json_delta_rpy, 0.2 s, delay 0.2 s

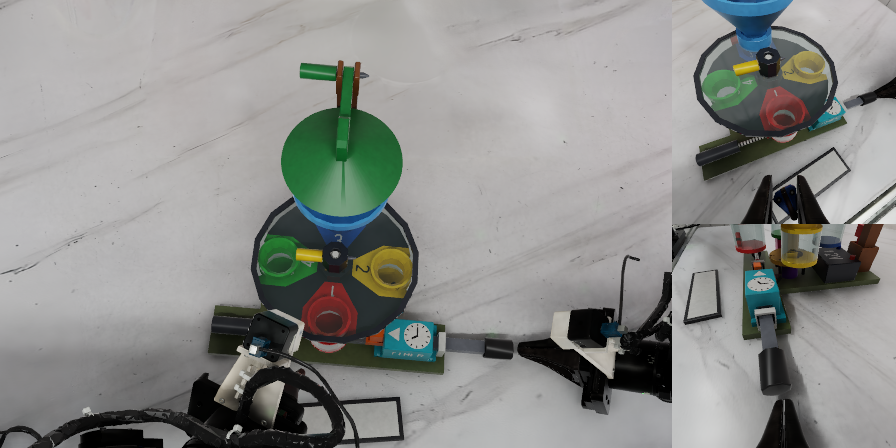R 198 -218 26, 26 87 -41, 96 -28 1, 0. L 142 54 156, 67 -40 -63, -46 -89 7, 15. Camera -10 16 853, 41 -1 -91, -1 -100 1

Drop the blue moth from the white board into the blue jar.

{"left": {"position": {"x": 22.9, "y": 3.2, "z": 6.2}, "rotation": {"roll": -3.4, "pitch": -4.4, "yaw": -5.0}, "grip": 0.09}}
